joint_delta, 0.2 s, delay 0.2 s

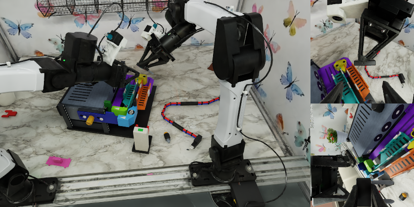R joints 14 103 94 -76 -52 -5, 305 -89 238, -15 79 -60, 30 -54 -79, 23. L joints -51 79 54 -1 3 -6, 268 -37 243, 53 -73 -43, -77 -62 11, 63. Camera -307 -70 685, 69 -6 -72, -10 -100 -1

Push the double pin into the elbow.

R500500500500500500477 L507490494533520500501
